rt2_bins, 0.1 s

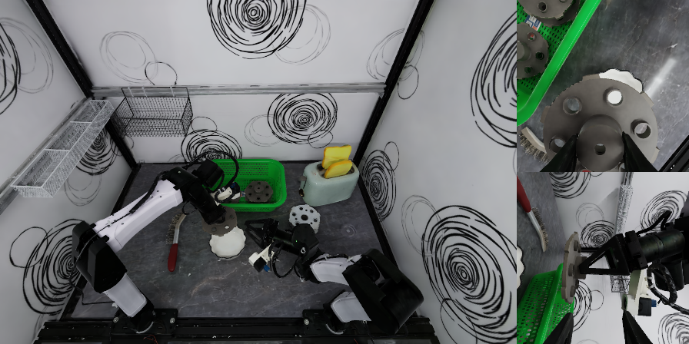R 229 -31 201, 36 93 6, -4 -4 100, 47. L 283 77 187, 15 -25 -96, -83 -55 2, 43. Camera -148 -69 882, 67 1 -74, 0 -100 -1

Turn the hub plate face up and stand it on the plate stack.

0 128 128 128 128 129 128 123 129 127 128 128 128 128 255
